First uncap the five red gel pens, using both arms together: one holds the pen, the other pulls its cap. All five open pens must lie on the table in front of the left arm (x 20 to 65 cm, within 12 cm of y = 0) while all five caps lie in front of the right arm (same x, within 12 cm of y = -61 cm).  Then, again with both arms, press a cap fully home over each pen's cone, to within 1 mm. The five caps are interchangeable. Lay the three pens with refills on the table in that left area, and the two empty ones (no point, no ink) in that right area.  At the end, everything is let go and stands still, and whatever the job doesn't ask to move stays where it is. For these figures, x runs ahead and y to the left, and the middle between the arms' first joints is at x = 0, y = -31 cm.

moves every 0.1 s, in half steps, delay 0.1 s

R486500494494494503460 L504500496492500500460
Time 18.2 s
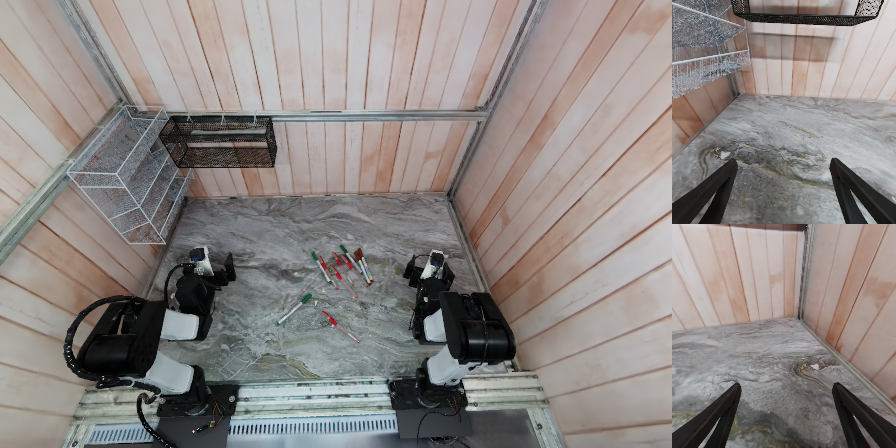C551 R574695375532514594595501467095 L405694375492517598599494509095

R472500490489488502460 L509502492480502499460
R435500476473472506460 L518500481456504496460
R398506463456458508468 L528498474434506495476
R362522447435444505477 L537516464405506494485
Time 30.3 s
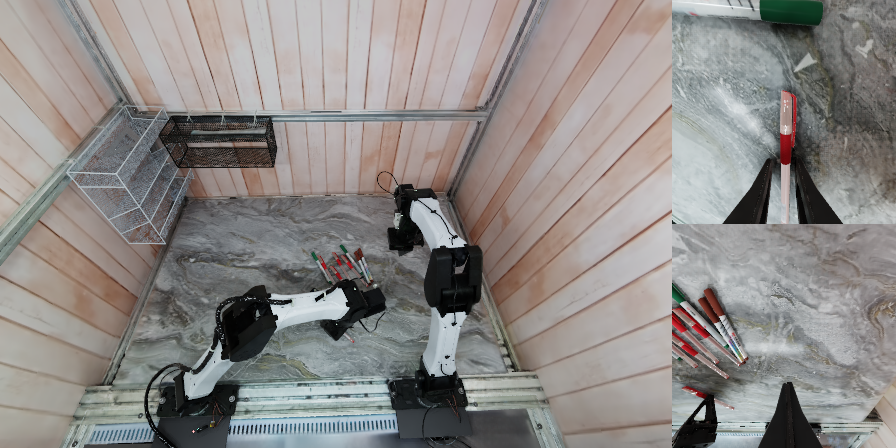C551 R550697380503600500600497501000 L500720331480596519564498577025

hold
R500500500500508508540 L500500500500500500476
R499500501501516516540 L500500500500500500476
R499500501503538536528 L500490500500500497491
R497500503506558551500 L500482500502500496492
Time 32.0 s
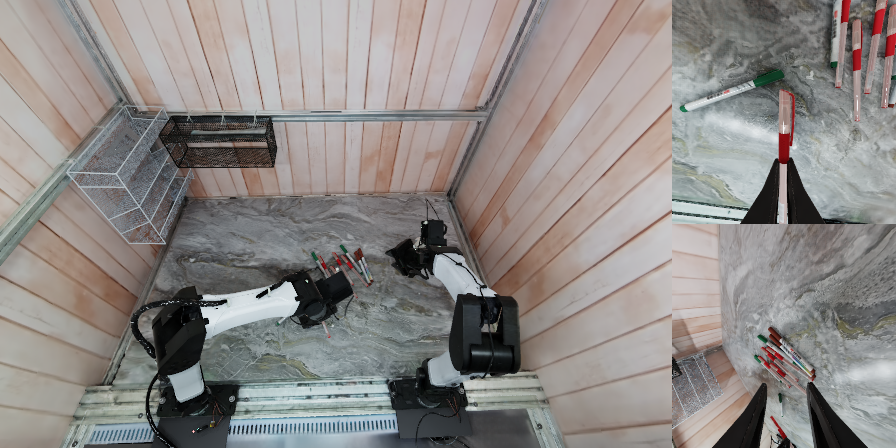C551 R540696377456578545550563441042 L488704335508596528590481539009

R364476467513510502500 L517464557513624431492
R367478470513516502500 L519462548508628428492
R375478476514518503500 L514462536502630428492
R383478482515520505500 L509464524495632429492
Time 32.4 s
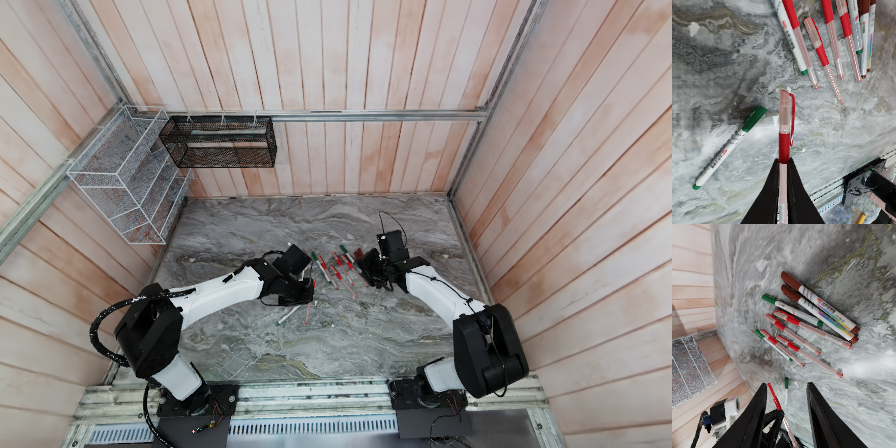C551 R514696367455578542554562443042 L481703345543590513590458494009

R414480494514522506500 L509468513490620436492
R436484504513522505500 L506464500487606441492
R450494516511520506500 L505460479490578453492
R448494520514518506500 L506460471490552463492
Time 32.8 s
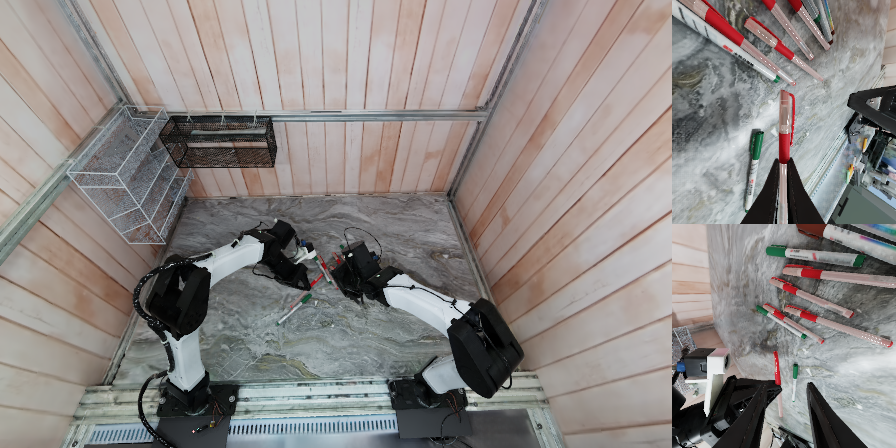C551 R498697360457579544554561442042 L479704353559577479566438457009

R446500514515514508500 L504464466493530474492
R447504510515512511500 L507468478494516478492
R464496514515510511500 L508474488495508483492
R479494519515510511500 L510478496497502484492
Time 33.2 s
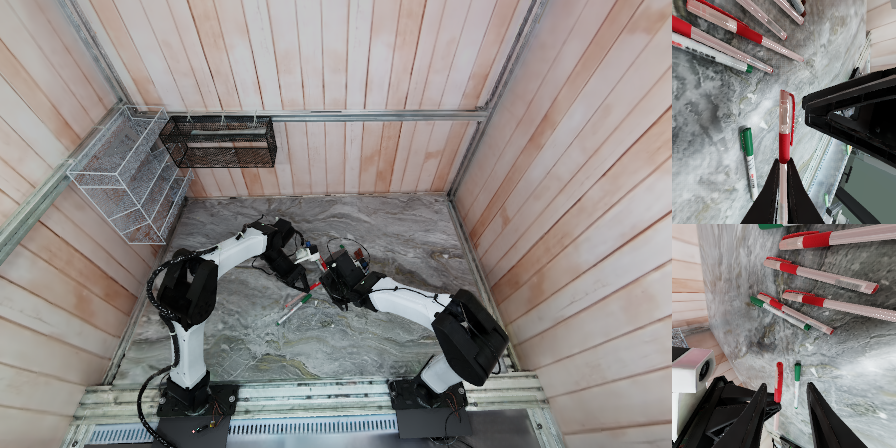C551 R490701358459579545553561441042 L479702349560572466552432448009

R493490520512510508500 L510478499497500484492
R499492517511508506500 L510480502498498486492
R501492513510506505500 L510482502498498489492
R501492513510504505500 L507486502499498490492
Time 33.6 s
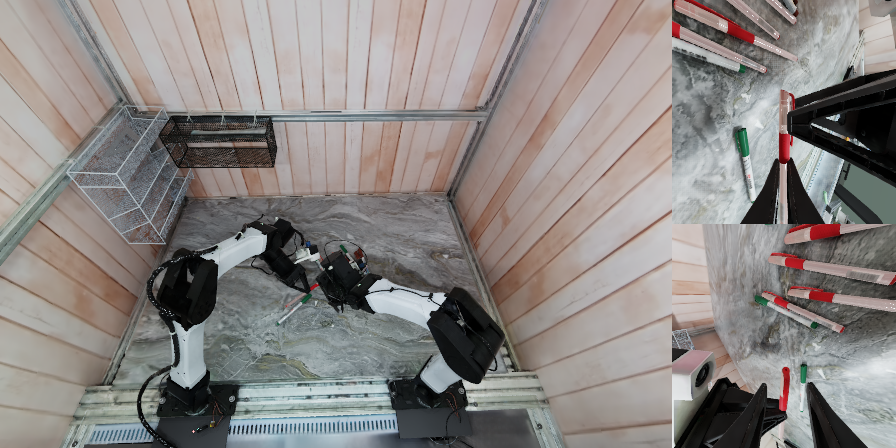C551 R488701359458577548550563441042 L479700349562570465550430449009

R502494511508504503500 L504488502500500494492
R501494510508504503500 L503492503
R501494510507504505500 L501494501
R500492508506502503500 L500498500
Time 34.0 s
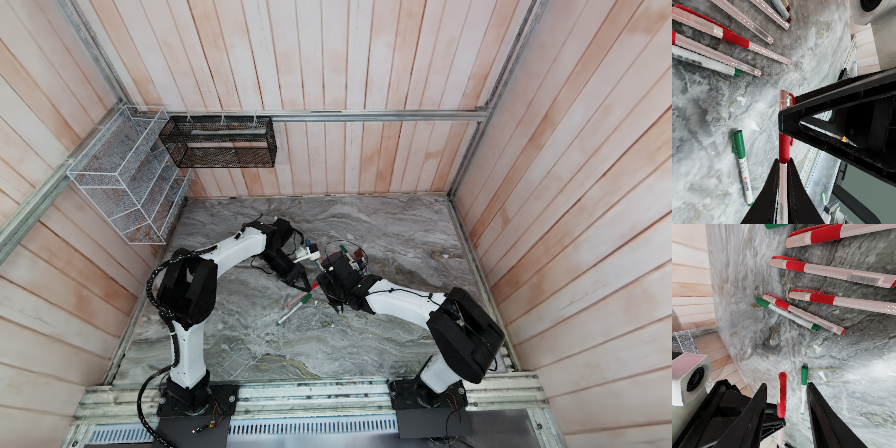C551 R489701360458576549549565442042 L480699349564568464548428450009

R497492506
R498492504
R500494503
hold
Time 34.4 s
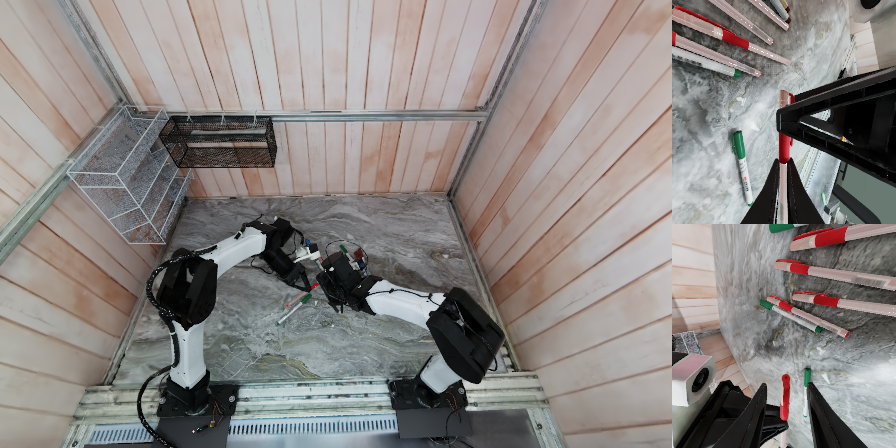C551 R488701361458575551548566442042 L480699349565568464547428450009

hold
hold
R503498503500500500460
R504500507501500501460
R504500507500500500480
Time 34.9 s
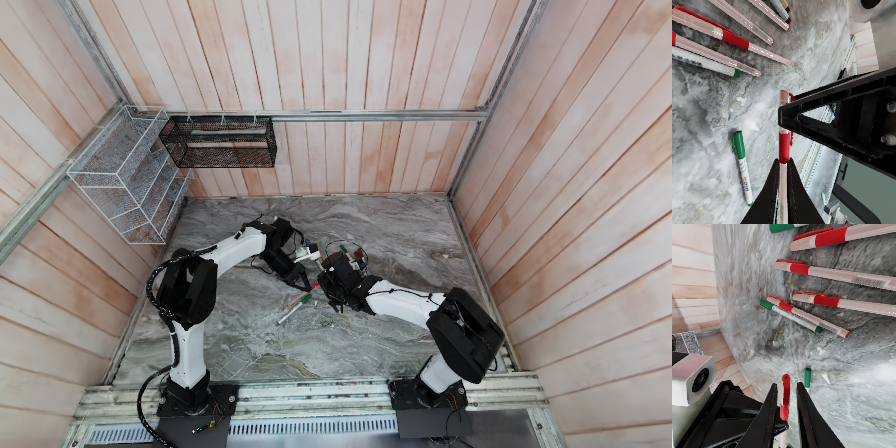C551 R488701361458575551548566442015 L480699349565568464547428450009

R503500503500498500492
R505500506500498500492
R509500510500498500492
R530502527
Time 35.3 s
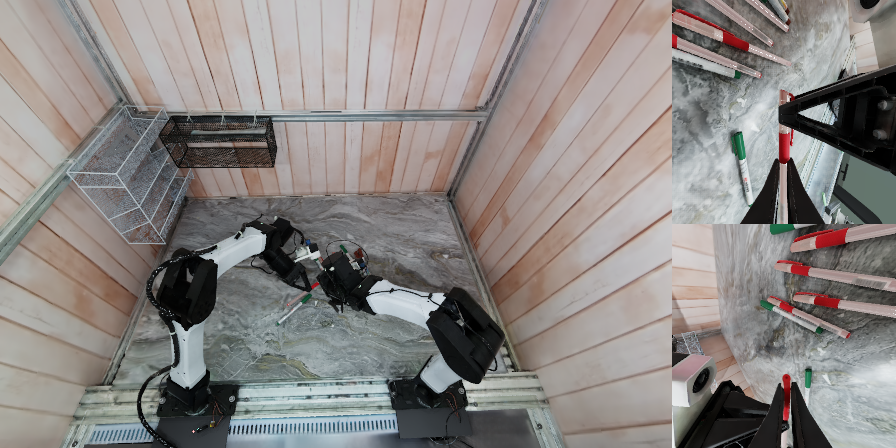C551 R489701361458575551548566442009 L480699349565567465547428449009

R548502541
R570502556 L496500496
R585502566 L493500493
R577500546496486496492 L482500498501496504492
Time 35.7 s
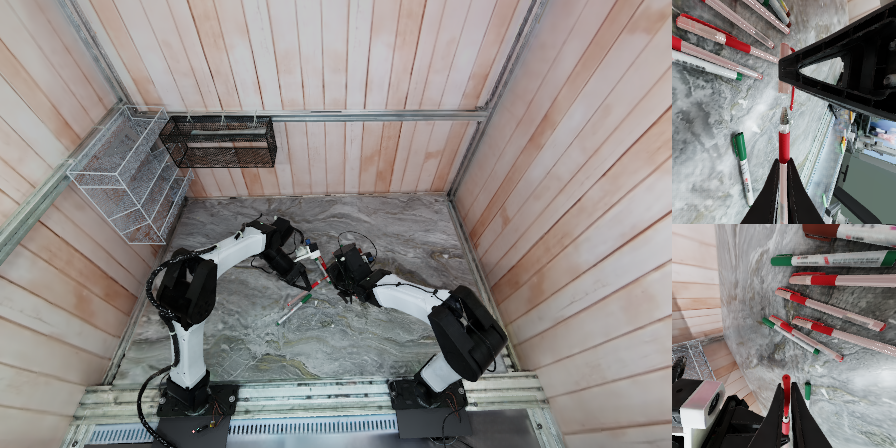C551 R497701369460575553545567441009 L480699349565568465548428449009

R571502527490472492492 L471500504507490505492
R589502514480456483492 L433502515515478513492
R607500508473444476492 L399504529523466520492
R628508498466434466492 L366508543528452531492
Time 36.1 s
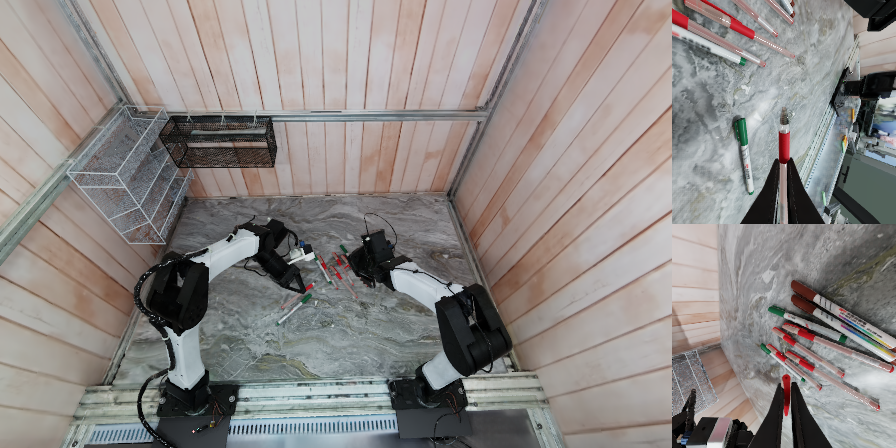C551 R514699378461578549552562441009 L474698347564570469552431450009

R635520480459424461492 L349510551532446538492
R639528463455420457492 L339514555532444544492
R641526456455418457492 L333518554529442547492
R644522453457418455492 L329522553523440549492
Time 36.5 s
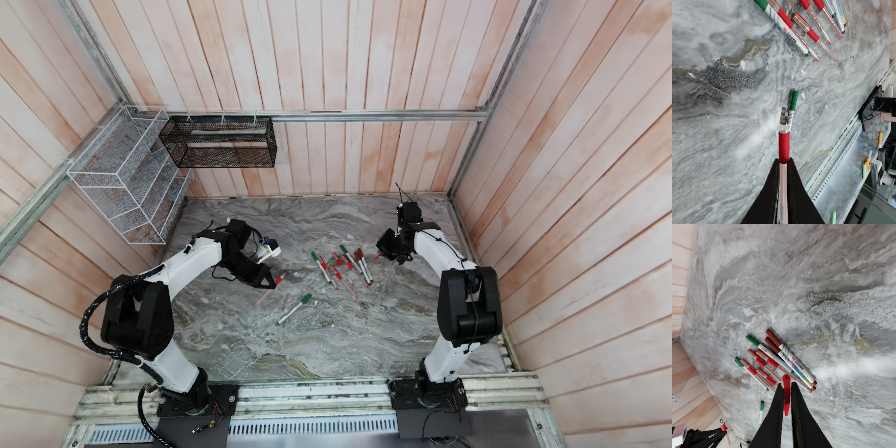C551 R539699385470590530576542451009 L450697351555583496574448457009

R649520456460420453492 L328520551520440552492
R651532458464422452492 L325524551517440555492
R649544459467426452492 L322530548516440556492
R624568461471436459492 L332554544512444552492
